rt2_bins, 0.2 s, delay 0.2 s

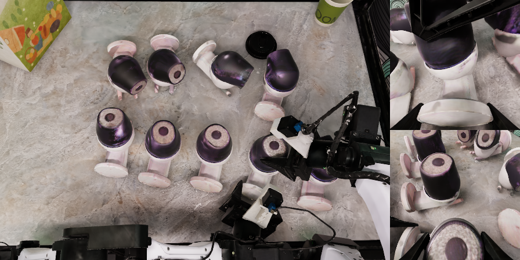R 236 -209 118, 33 74 -58, 91 -41 -1, 65. L 151 -179 44, 86 -30 -40, -41 -89 -21, 78. Camera -1 -21 828, 37 -3 -93, -1 -100 2

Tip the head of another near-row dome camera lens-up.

0 128 128 128 128 128 128 124 128 128 128 128 128 128 91
